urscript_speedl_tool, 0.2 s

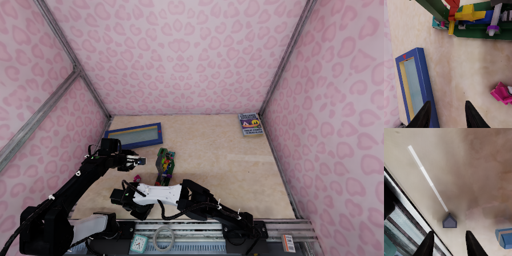R -233 852 192, 0 100 -1, 41 0 91, 40. L -310 750 415, 35 80 49, -4 53 -85, 44. Camera 884, -1 77 64, 100 2 0

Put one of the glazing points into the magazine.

speedl(in_tool([0.001, -0.002, 0.026, 0.00, 0.01, 0.00]), a=5) # right
rq_move(149) # right
speedl(in_tool([0.000, 0.000, 0.000, 0.00, 0.00, 0.00]), a=5) # left
rq_move(142) # left
